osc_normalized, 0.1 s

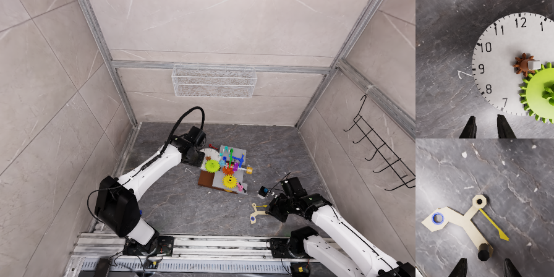R 147 -223 60, 22 29 -93, 81 -58 1, 37. L 317 129 185, 39 -13 -91, -30 -95 0, 22. Camera -119 83 849, 65 -1 -76, 1 -100 3

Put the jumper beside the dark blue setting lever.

[-0.002, -0.001, -0.004, -0.001, 0.001, -0.004, 0.19, -0.044, 0.087, 0.009, -0.018, -0.046, -0.044, 0.55]
